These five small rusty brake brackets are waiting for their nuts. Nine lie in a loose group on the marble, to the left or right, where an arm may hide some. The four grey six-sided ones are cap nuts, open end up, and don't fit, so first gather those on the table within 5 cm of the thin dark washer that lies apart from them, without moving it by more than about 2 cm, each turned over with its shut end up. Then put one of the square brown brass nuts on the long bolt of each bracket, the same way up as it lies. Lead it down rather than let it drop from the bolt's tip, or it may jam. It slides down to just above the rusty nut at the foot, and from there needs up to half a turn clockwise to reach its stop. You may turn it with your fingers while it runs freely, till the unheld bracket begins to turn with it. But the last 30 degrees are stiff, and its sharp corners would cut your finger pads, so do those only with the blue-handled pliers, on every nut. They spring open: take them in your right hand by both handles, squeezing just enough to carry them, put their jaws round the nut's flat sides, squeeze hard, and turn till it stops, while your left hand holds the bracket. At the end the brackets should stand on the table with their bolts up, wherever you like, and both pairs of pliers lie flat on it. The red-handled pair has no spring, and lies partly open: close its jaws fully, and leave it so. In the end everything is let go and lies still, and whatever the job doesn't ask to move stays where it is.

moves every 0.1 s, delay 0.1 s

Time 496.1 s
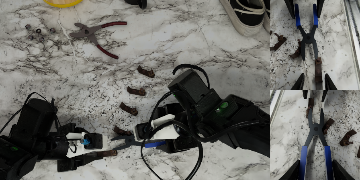C570 R514706298443582497479489597057 L482709290576565509506507400035

R489495492493496506500
R489495492493496506500
R489495492493496506500
R489495493493496506500
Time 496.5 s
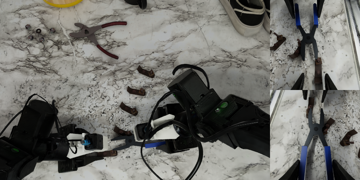C570 R514706298443582496478489597057 L483709291576564510506507400035

R490494493494496506500
R492494494495497505500
R495495495497497504500
R498498496498498502500
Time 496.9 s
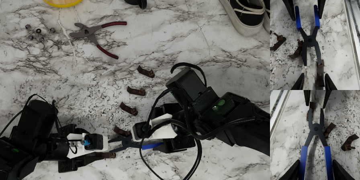C570 R512705297439579491476492597057 L483709290576564510506507400035

R500499498
hold
hold
hold
